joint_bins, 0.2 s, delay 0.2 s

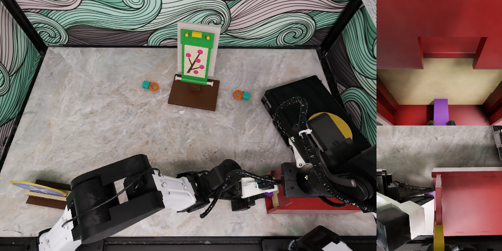R joints 28 56 58 -81 6 28, 149 -246 181, 22 -1 -98, -1 -100 0, 7. L joints -67 130 64 40 21 10, 154 -225 24, -1 -91 -42, -100 0 1, 12. Camera 11 -5 708, 47 -1 -88, 0 -100 1

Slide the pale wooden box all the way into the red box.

127 128 128 128 128 127 0 128 128 128 128 128 128 21
